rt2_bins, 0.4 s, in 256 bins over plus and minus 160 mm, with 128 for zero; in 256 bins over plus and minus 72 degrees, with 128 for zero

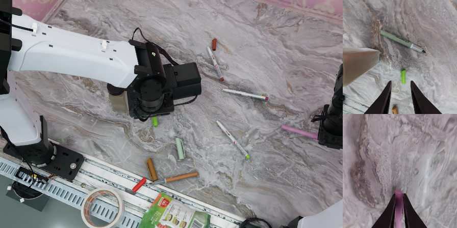R 301 -357 30, 5 -29 -96, -100 -5 -4, 16. L 201 93 56, 21 15 -97, 51 -86 -2, 36. Camera -84 -78 703, 40 16 -90, 38 -93 0

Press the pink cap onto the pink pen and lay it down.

0 128 128 129 128 128 128 255 129 128 128 128 127 128 154
